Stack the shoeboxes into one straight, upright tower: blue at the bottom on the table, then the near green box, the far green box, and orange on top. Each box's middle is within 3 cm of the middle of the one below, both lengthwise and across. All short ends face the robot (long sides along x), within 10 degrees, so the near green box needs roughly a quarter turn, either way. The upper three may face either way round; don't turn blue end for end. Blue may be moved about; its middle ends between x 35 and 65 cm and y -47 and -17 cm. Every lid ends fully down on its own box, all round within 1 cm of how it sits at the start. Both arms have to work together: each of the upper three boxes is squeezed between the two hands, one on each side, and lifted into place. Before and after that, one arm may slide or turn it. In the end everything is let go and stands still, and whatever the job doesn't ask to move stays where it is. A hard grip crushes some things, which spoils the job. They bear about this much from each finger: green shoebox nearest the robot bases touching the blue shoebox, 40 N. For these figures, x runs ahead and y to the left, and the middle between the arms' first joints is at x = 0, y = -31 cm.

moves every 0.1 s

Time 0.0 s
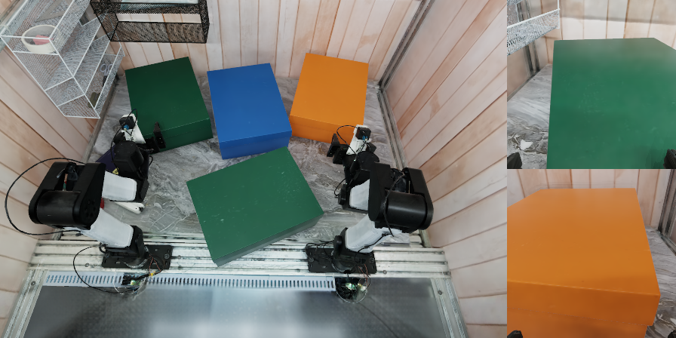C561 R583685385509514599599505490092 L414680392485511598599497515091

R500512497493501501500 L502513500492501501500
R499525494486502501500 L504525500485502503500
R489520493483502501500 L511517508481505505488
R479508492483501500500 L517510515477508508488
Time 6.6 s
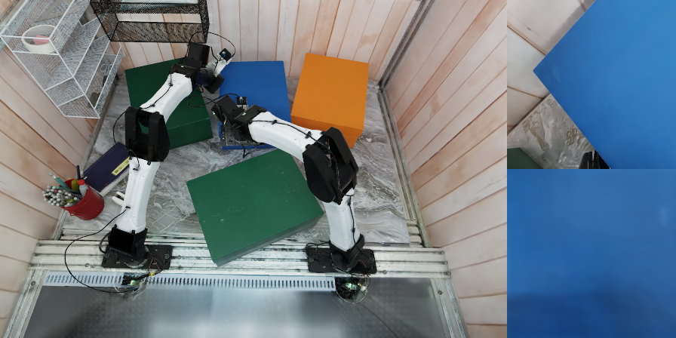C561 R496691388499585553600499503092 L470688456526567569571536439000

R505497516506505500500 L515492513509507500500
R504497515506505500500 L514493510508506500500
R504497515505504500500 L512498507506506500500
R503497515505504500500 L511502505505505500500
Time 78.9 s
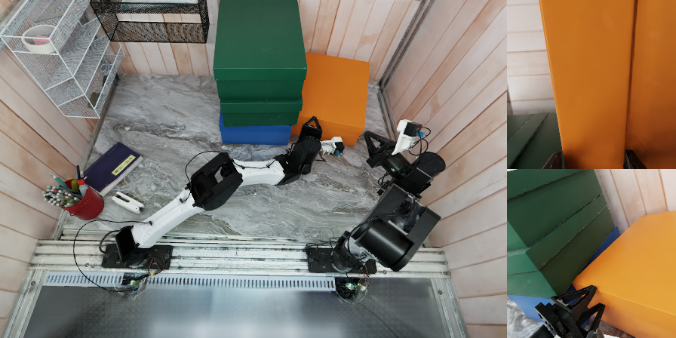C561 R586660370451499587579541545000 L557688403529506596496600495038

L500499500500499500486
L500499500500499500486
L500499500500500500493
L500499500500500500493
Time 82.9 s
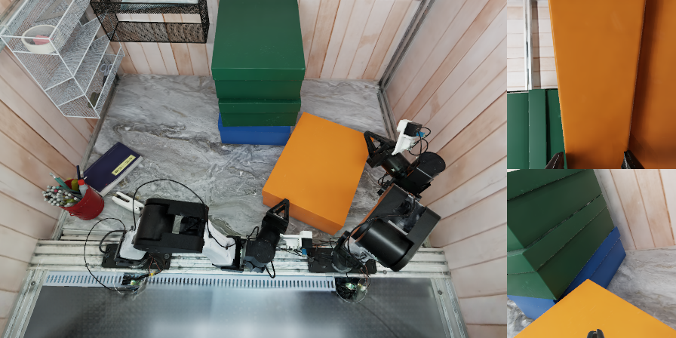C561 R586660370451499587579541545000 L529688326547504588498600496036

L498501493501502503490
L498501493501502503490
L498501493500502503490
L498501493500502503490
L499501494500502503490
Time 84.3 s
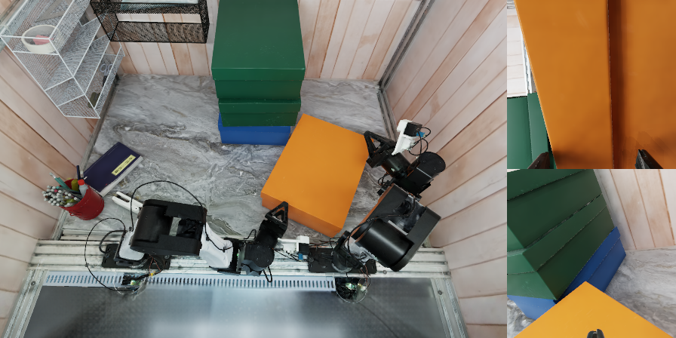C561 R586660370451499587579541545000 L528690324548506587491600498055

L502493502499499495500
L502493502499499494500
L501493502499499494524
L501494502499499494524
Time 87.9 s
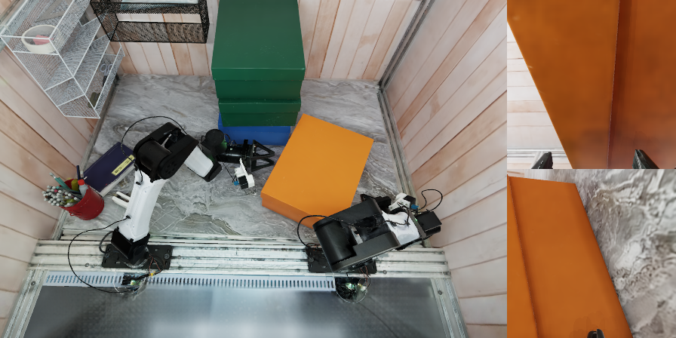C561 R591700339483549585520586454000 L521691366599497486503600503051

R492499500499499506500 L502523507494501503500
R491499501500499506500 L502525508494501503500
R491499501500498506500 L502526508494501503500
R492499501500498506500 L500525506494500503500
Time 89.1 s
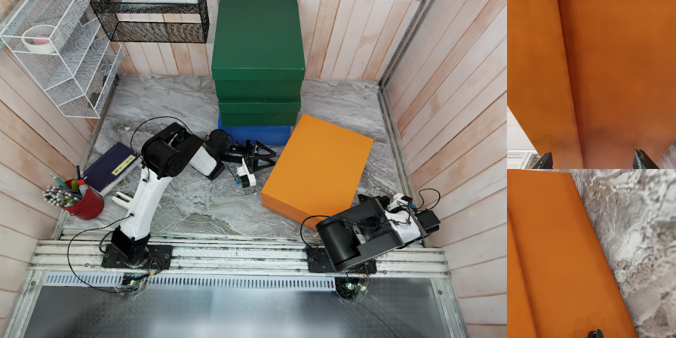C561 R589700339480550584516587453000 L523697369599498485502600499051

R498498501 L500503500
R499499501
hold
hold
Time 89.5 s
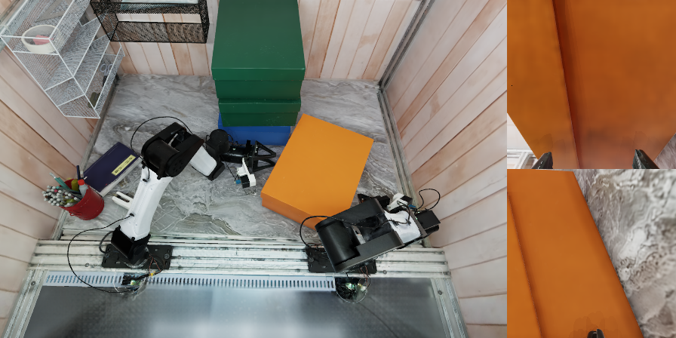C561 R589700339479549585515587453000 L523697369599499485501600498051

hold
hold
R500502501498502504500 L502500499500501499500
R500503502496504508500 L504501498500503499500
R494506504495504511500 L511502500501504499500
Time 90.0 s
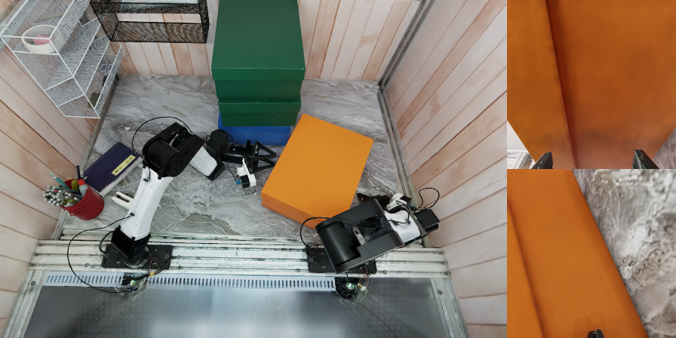C561 R588699340478549584510587452000 L523698370599499484501600497051

R489508506494503511500 L518501501503504498500
R479505504497499512500 L520498493503506498500
R474501502500497511500 L519497483502508498500
R472496499502496514500 L520495470502511498500
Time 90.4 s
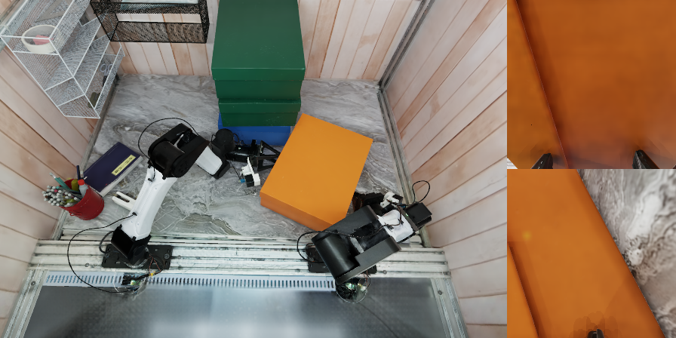C561 R583700341472548583504587451000 L527698370598497481503600499051

R467493497503494518500 L521493464503513498500
R466493496503493519500 L523492461504514498500
R465494495503493520500 L525492458504515498500
R464488494502494524500 L526489460503513499500
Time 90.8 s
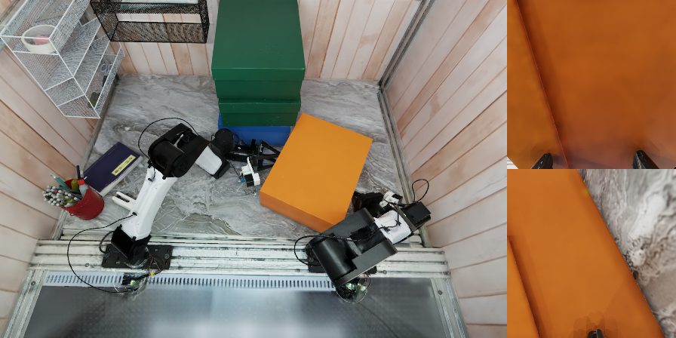C561 R583700342473548584504587452000 L527698370598497481503600499051

R462482493502495528500 L526487461502511500500
R466467494503498529500 L528472461501510500500
R472453495505501531500 L531457459501509500500
R478449497508502527500 L532446456504511498500
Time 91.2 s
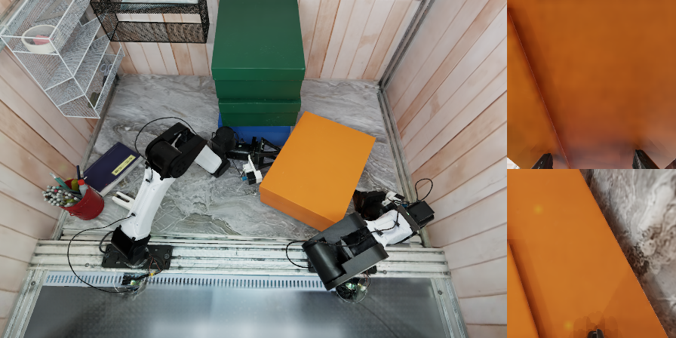C561 R583695341474547584498587451000 L528694372599498485502600497051

R476459499509500525500 L530454455506512497500
R477464500510498522500 L528457456507513496500
R473473499508496522500 L525471457506513497500
R473476500508495521500 L524474456506514497500
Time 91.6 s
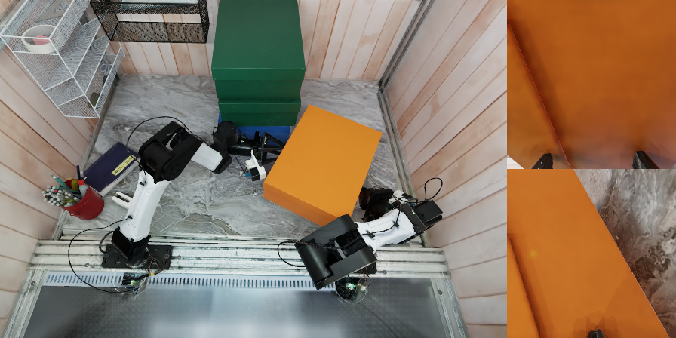C561 R585689341477545586495588452000 L530687371599497486503600498051

R473478500509495520500 L523475456506514497500
R472480500508495520500 L523477457506514497500
R472480500509494520500 L523477457506514497500
R472480500509494519500 L523477456506514497500
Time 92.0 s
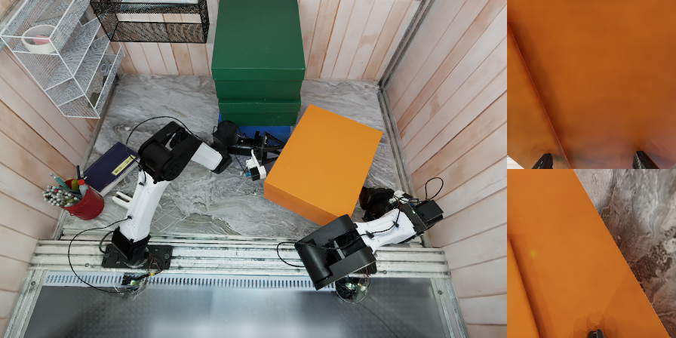C561 R585689341477545586493588452000 L530687371599497487502600498051

R472481500509494519500 L523477456506514497500
R473480500509494519500 L523478456506514497500
R471478500508495522500 L524478457505514498500
R470476499508495524500 L525478458504513499500
R474462499509498526500 L528467459503513499500
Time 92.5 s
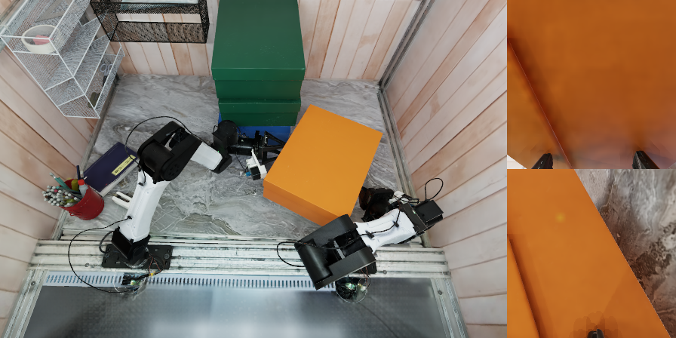C561 R585688341477546586490587451000 L530687372599498488501600496051

R479450500510501528500 L532456459502514500500
R484435501512503526500 L535439458503515499500
R481445501512501523500 L532445457504515498500
R482442501512501522500 L532440457504515498500
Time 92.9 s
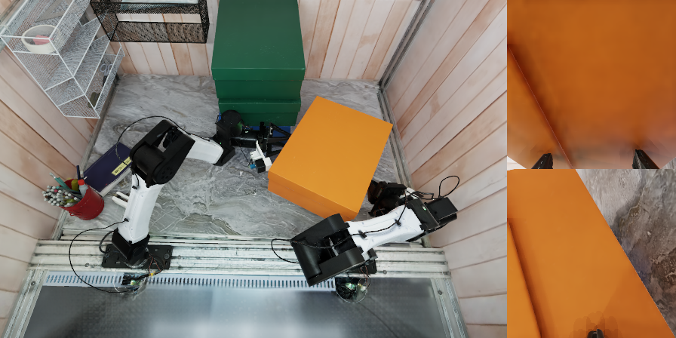C561 R588677341481541589482588456000 L534676373599499488501600496051

R482439500512501521500 L531439457503516499500
R481447501511499520500 L529451456502516500500
R481440501513499517500 L528442455503517499500
R479437501512498517500 L525436454503517499500
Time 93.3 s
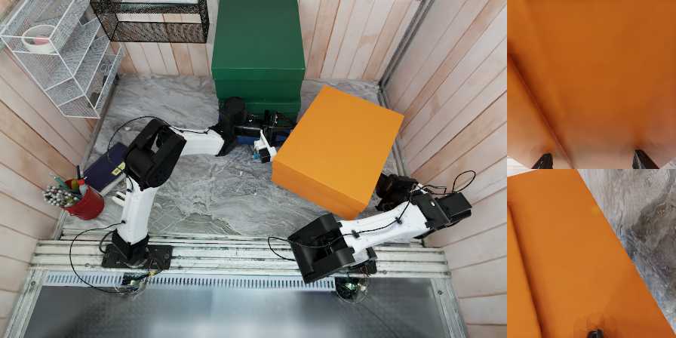C561 R590665341486538591476588459000 L537664374599499487500600495051

R479445501512497516500 L524447453503517499500
R479439501513496514500 L523440451503518498500
R477457501511495515500 L520455449503518499500
R476445501512495514500 L520447449503519499500
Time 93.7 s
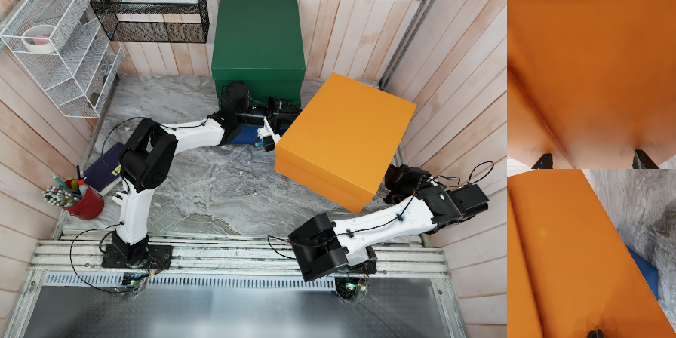C561 R591653341488536593474589462000 L539653376599500487500600494051

R476455501512495513500 L518456446503519499500
R475442501512494513500 L518444446504521498500
R474454501512493513500 L517453444504521498500
R471442500512493513500 L516444443504522498500
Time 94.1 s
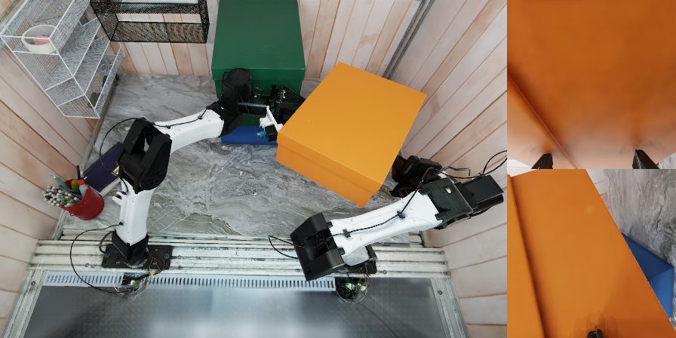C561 R592643341491534594473590465000 L541644378599500486499600494051

R470455500512492513500 L514456442503522499500
R467442499512491513500 L513447442503523499500
R468454500512490513500 L512457440503523499500
R465442500513490513500 L510447440503523499500
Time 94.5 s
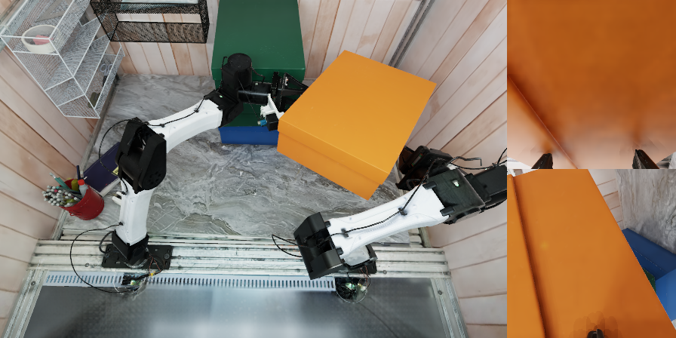C561 R592633341493533594471590467000 L541634378599500485499600493051

R465455500512489513500 L510460440503522499500
R461442499513488512500 L508449441503523499500
R463453499512488511500 L510460440503522499500
R462443501514486504500 L505446441505522498500
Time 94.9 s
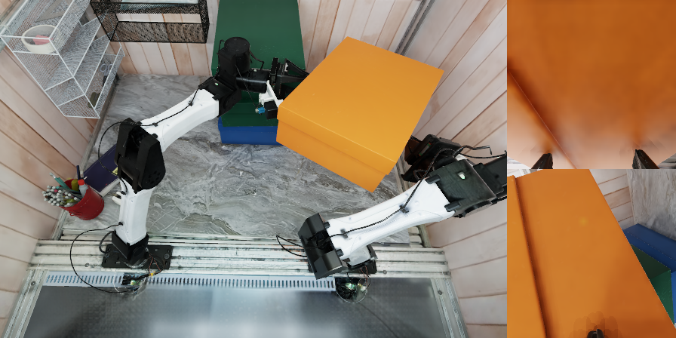C561 R590623341493531595470590468000 L540624379599500483499600493051

R461437502515484498500 L501440443506521497500
R463444502514484498500 L503450442505521498500
R463449503514482493500 L500454443506519497500
R462456505514480490500 L497464447504517499500
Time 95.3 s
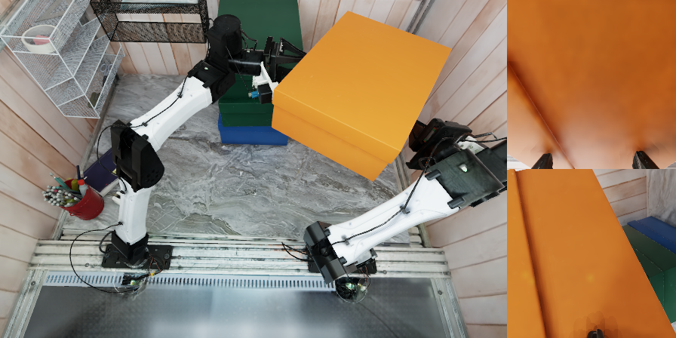C561 R587611343489527596478593471000 L535610380599497483502600497051

R460455509514478485500 L492463452504515499500
R461453512516478481500 L488456451505514499500
R461455518517477482500 L484458454505512498500
R463459525517476484500 L481460455506510498500
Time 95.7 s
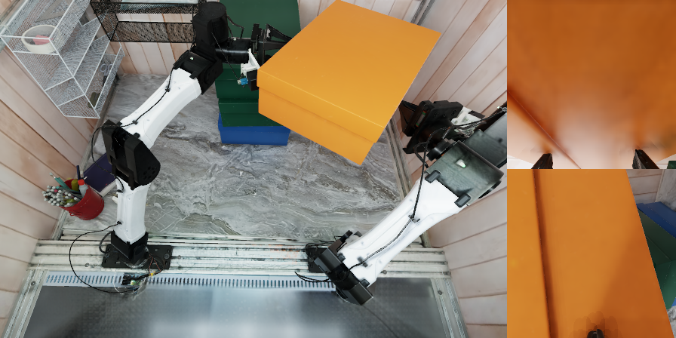C561 R578604349475525594497596474000 L527605386600498491502600495051

R462463530516475489500 L479462457507509498500
R462465531517475492500 L480466460507508498500
R465468526516478495500 L487472460507509498500
R464472526515478498500 L489476462508508498500
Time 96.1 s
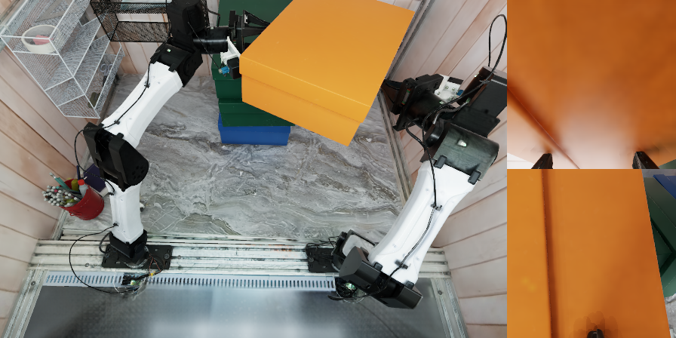C561 R570601360458522588506598479000 L516600391600498500502600496051

R462475528514477501500 L489478465508507498500
R463477526513477501500 L491479466508507498500
R462478527513476503500 L492481469508506498500
R460478527513475504500 L493483472508505498500
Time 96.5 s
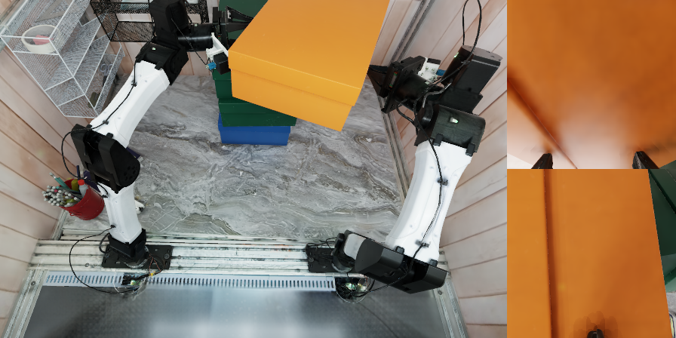C561 R564601370447519583505598481000 L507600395600498507502600495051

R461476522514476503500 L496482472509505498500
R458477521514474504500 L496483477509504498500
R457476521514473505500 L497483481509503499500
R457475516514474505500 L499483481509504499500
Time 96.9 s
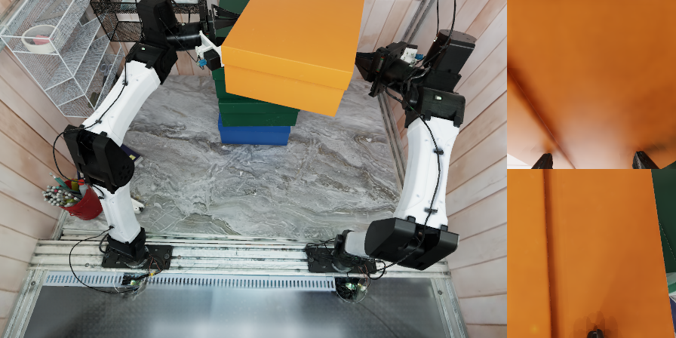C561 R558603384435514574501598482000 L499602402599499517502600494051

R456475517513473505500 L499482483509503499500
R455475517513473505500 L499482485508503499500
R457475515513474504500 L501482485508504499500
R456478516513475504500 L502483488508504499500
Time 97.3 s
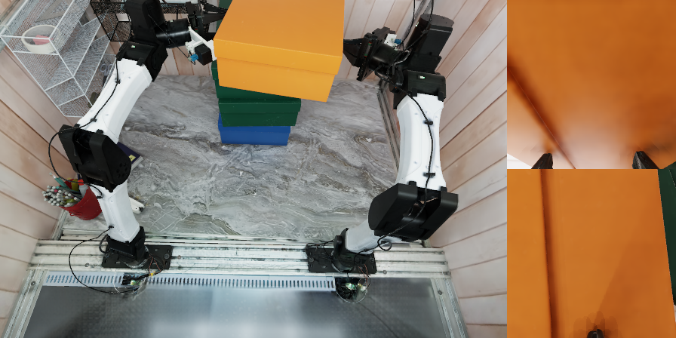C561 R552603395424509565498599483000 L491602408597499525502600495051

R456479516513475504500 L504484491508504499500
R457480515513476504500 L506485493508504499500
R457484517512477503500 L506487498507504500500
R456487518511478503500 L507490501506504500500
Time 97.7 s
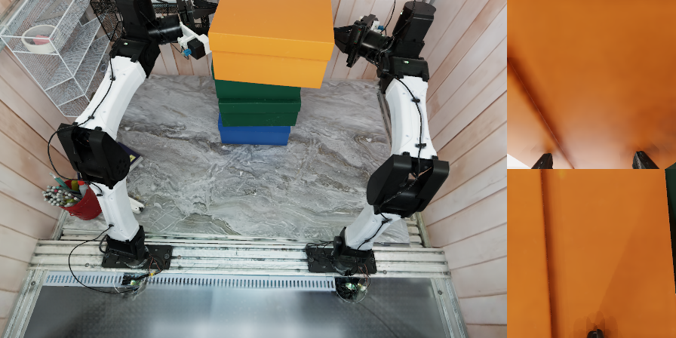C561 R546603407416504555495599485000 L485602414595499531502600496051

R457487517511479503500 L509489500506504500500
R457489518511480503500 L510491502505504500500
R458490519511481502500 L512491503505505500500
R459490517511482502500 L514490502505506500500
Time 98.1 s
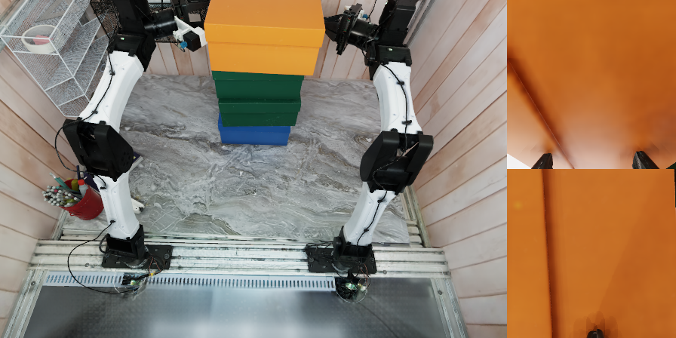C561 R542605419411500546493599487000 L480603422593500537502600495051

R459492518511483502500 L516490504506506500500
R461493515511485502500 L518490503507507500500
R463492510511487501500 L521489499508508500500
R465498505512488501500 L524491495510508499500
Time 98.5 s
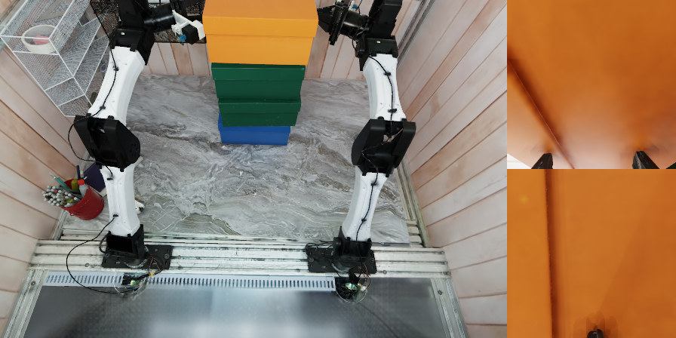C561 R539606429409496540491599490000 L477604431592499540503600497051

R467500500513489501500 L526491490512509499500
R468500498514489501500 L527490487514509499500
R469501494511490501500 L528493484511510499500
R469503492508491500500 L528496482508510500500
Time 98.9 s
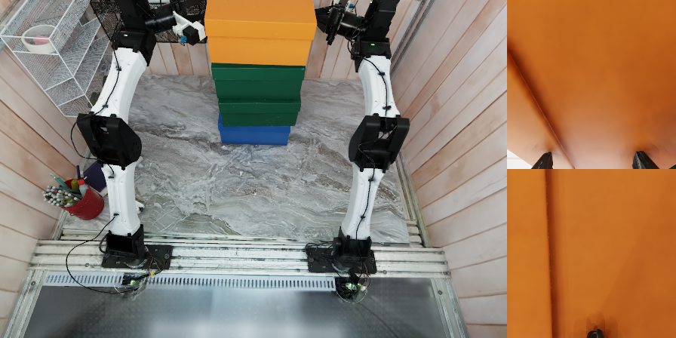C561 R538608432408493538490599495000 L477606433592497540503600501051

R469503489506491500500 L529497480506510500500
R469505489505492500500 L529496479505510500500
R470506489503492500500 L529495477505510500500
R470506489503492500500 L529494475504510500500
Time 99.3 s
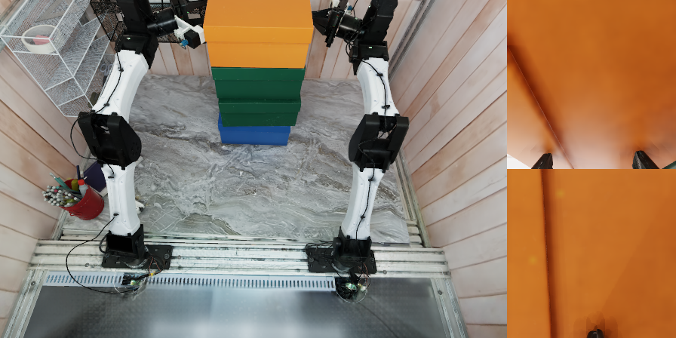C561 R538610433407492537490599497000 L476609435592497540503600501051

R470505488501492500500 L529493474504510500500
R470505488500492499500 L530492474503510501500
R470504489500492499500 L530491474502510501500
R470504489500493499500 L530491474502510501500
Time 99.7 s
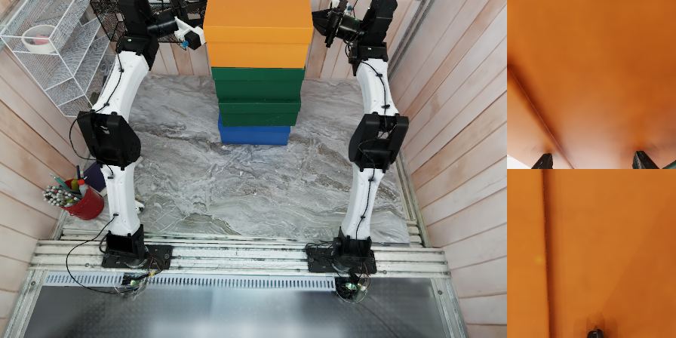C561 R538610433407491537490599498000 L476609435591496540504600502051

R470504489500493499500 L530491474502510501500
R470504489499492499500 L530491474502510501500
R470504489500493499500 L530491474502510501500
R470504489500493499500 L530491474502510501500
R470504489500492499500 L530491474502510501500
R474505493499495500500 L526493479501508501500
R478506498498497500500 L522494483500506501500
R491509504497500501500 L509496489500503501500
R505512509495502501500 L497499495499501501500
R504512509495502501500 L497498495
R518511510497504501516 L484497494500500501507
R532509511499506501516 L473494492501498501507
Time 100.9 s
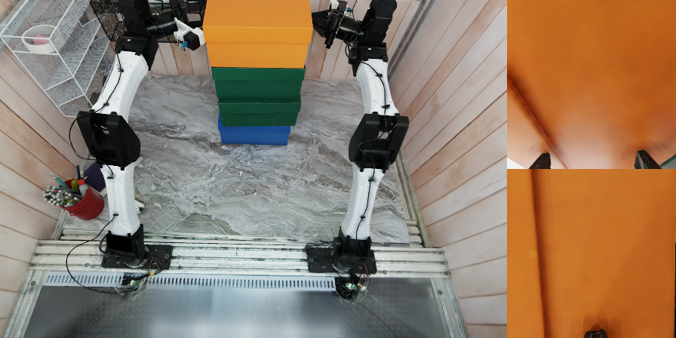C561 R539612432407492536490599494009 L475612435592498540503600499055

R536505506499508501540 L468489486501496501523
R536497500501509500532 L469476476504495501519
R529489493503509500540 L477461465507497501524
R521476485506508500533 L482453459510498501514
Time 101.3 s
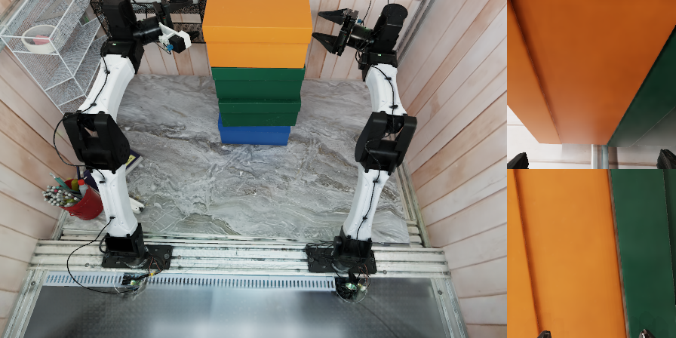C561 R548617433409495541488598487064 L464613434589501546503600493086

R521468479508508500534 L483456459509498501508
R523468478508509499519 L483466464507497501500
R523472481508508499508 L483473471506497501500
R521479489507508500500 L489478477506498501500
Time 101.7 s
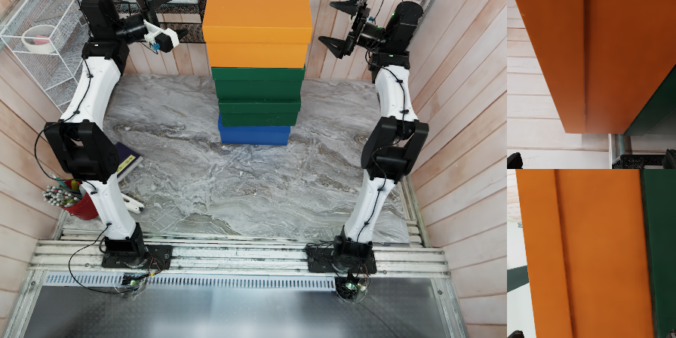C561 R552610425410494544488599490090 L458606426587500549503600495090

R518485493506508500500 L494480481506499501500
R514488495505507500500 L497481482506499501500
R514487494505507500500 L497480482506500501500
R515483493506507500500 L496478481507499501500
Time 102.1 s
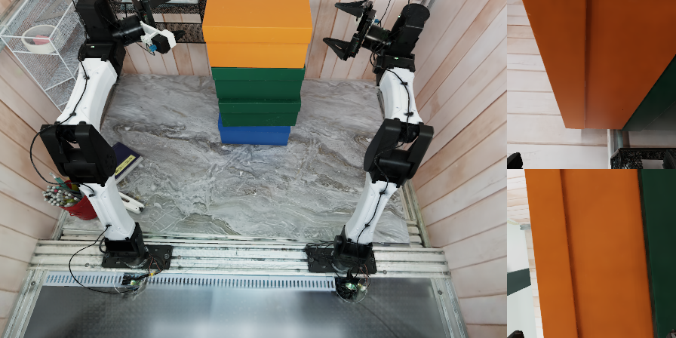C561 R555610423411494545488599489090 L456606425587500550503600495090

R515481493506507499500 L496477481507499501500
R514482493506507499500 L497478481507499501500
R513483493506507499500 L498478482507500501500
R512486495506506499500 L498479483507500501500
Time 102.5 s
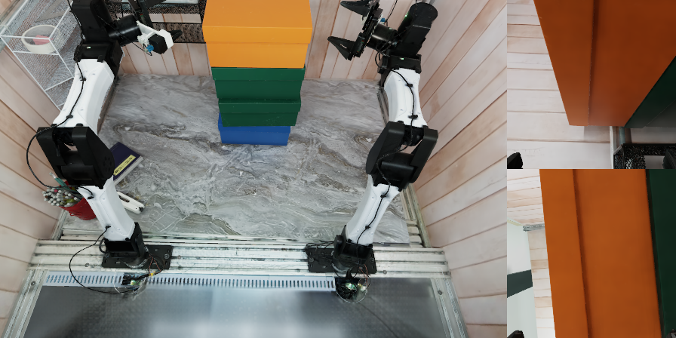C561 R557608421412494547488599490090 L455605423586500551503600495090

R510488497505506500500 L499480485506500501500
R509491499505506500500 L500481485506500501500
R507491500505505500500 L501481485506500501500
R507489500506505499500 L501481485506500501500
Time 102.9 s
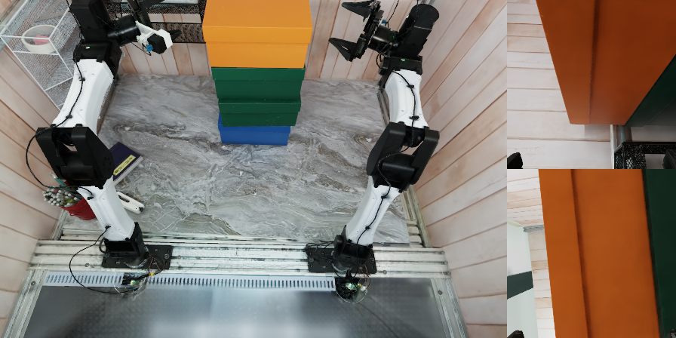C561 R558608420412494548488599489090 L454605423586500551503600496090

R507487500506505499500 L501481485506500501500
R507487500506505499500 L501483487506500501500
R507487500506505499500 L501489492505500501500
R505488500506505499500 L500498498
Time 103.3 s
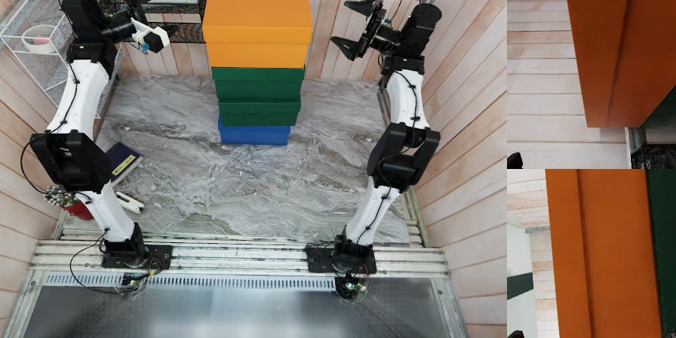C561 R559607420413493549488599491090 L454599419586497551503600502090

R503491500505503499500 L500504503
R501495501503502500500 L500506504
R501499502 L500504503
L500504503
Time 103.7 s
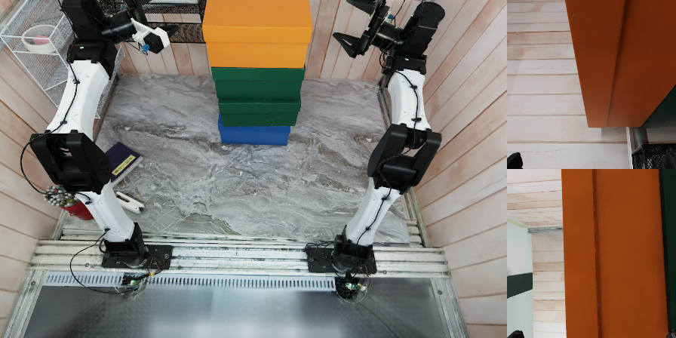C561 R560605420415492551488599496090 L454599419586497551502600502090

R500502501 L500504503
R500502501 L500504503
R500502501 L500504503
R500502501 L500504503
R500502501 L500504503
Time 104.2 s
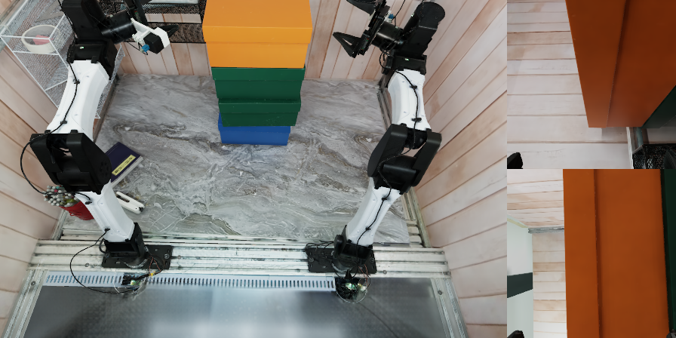C561 R560604420415492551488599496090 L454599419586497551502600502090

R500502501 L500504503
R500502501 L500504503
R500502501 L500503502
R500502501
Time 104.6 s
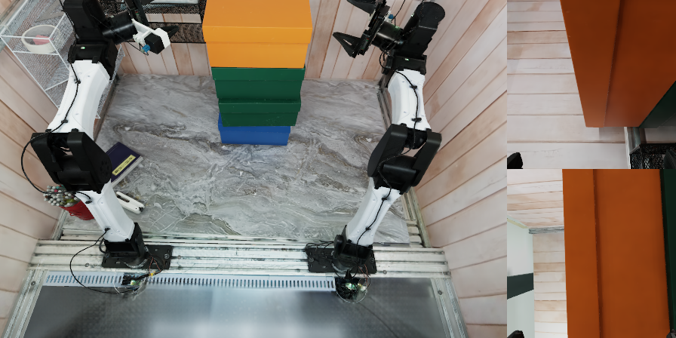C561 R560604420415492551488599496090 L454600420586497551502600502090

R500502501
R500502501
R500502501
R500502501
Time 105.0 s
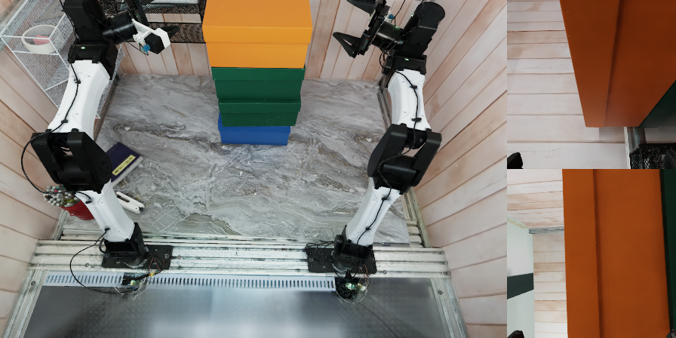C561 R560604420415492551488599496090 L454600420586497551502600502090

R500502501
R500502501
hold
R500502501
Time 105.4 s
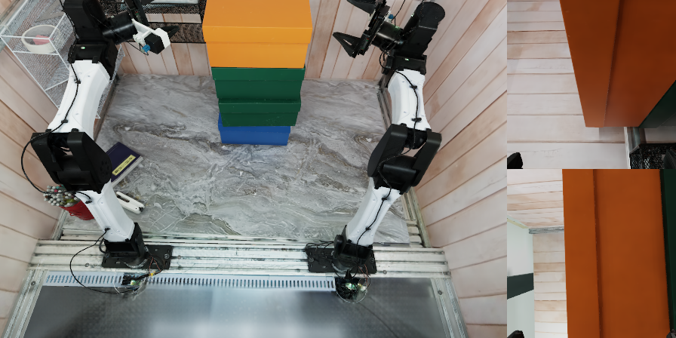C561 R560604420415492551488599496090 L454600420586497551502600502090

hold
hold
hold
hold
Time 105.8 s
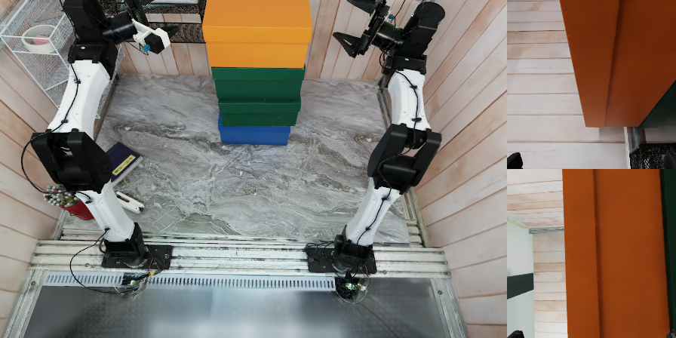C561 R560604420415492551488599496090 L454600420586497551502600502090

done
